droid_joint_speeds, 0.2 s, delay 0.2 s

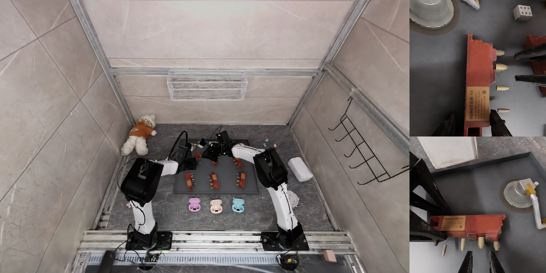R joints 31 134 95 -12 -34 -33, 447 61 48, 18 74 -65, 97 -25 -2, 18. L joints -20 108 53 3 11 -18, 402 124 25, 50 -38 -78, -20 -92 33, 37. Camera -121 62 902, 64 0 -77, 0 -100 1

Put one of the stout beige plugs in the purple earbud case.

[0.00, 0.00, 0.00, 0.00, 0.00, 0.00, 0.82, 0.00, 0.00, -0.01, 0.02, 0.00, 0.00, 0.60]
